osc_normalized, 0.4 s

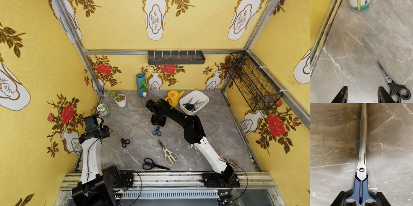R 354 50 39, 0 1 -100, -23 -97 -1, 38. L 248 403 148, 53 17 -83, 31 -95 0, 38. Camera -126 69 888, 63 1 -77, 0 -100 -1

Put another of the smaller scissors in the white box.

[-0.001, 0.002, -0.074, 0.000, 0.000, 0.000, 0.12, 0.000, 0.000, 0.000, 0.000, 0.000, 0.000, 0.12]
